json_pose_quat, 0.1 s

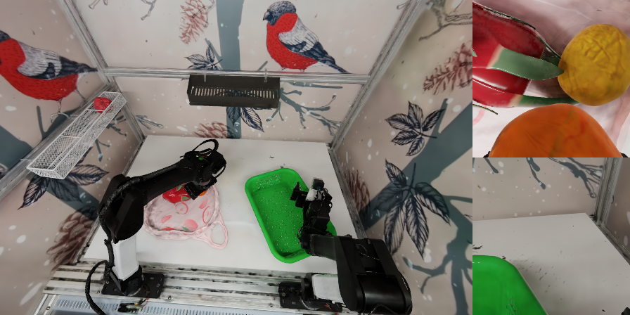R 359 -339 140, 96 -20 -17, -20 -98 3, 90. L 356 126 97, 27 26 -93, 73 -68 2, 73. Camera -55 -59 814, 64 4 -77, 6 -100 0
{"right": {"position": [0.359, -0.339, 0.140], "rotation": [0.074, 0.763, -0.067, 0.639], "gripper": 0.090}, "left": {"position": [0.356, 0.126, 0.097], "rotation": [0.065, -0.899, -0.395, -0.177], "gripper": 0.073}}

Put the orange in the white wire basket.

{"left": {"position": [0.366, 0.175, 0.196], "rotation": [0.051, -0.887, -0.354, -0.291], "gripper": 0.032}}
